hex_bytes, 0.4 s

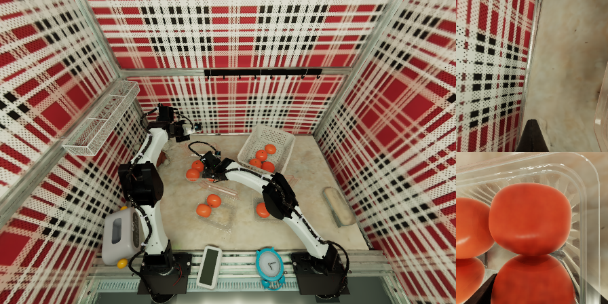R -88 752 461, -25 86 45, 96 27 0, 75. L -209 587 621, 36 69 64, 16 63 -76, 0. Camera 796, 0 77 64, 100 0 0

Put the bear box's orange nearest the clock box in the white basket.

80C8037EE8008008006B17F981480A7EF8007FCFFF
